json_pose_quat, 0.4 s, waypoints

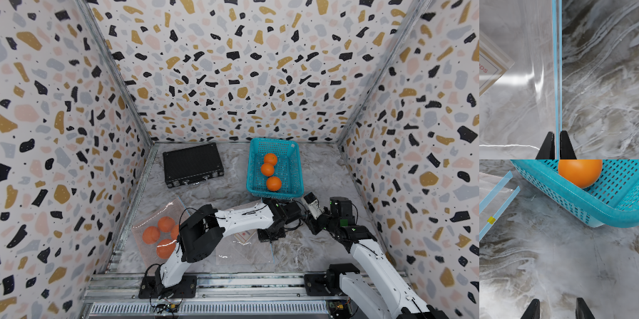R 234 -228 106, 57 40 -72, 57 -82 -1, 29. L 163 -80 59, 3 -8 -100, 9 -99 8, 3. Camera -105 64 882, 64 -3 -77, -1 -100 2
{"right": {"position": [0.234, -0.228, 0.106], "rotation": [0.116, -0.885, -0.275, -0.356], "gripper": 0.029}, "left": {"position": [0.163, -0.080, 0.059], "rotation": [0.040, 0.998, 0.047, 0.011], "gripper": 0.003}}

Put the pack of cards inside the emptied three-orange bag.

{"right": {"position": [0.234, -0.228, 0.105], "rotation": [0.116, -0.885, -0.276, -0.356], "gripper": 0.028}, "left": {"position": [0.161, -0.068, 0.035], "rotation": [-0.042, 0.998, 0.046, 0.013], "gripper": 0.022}}
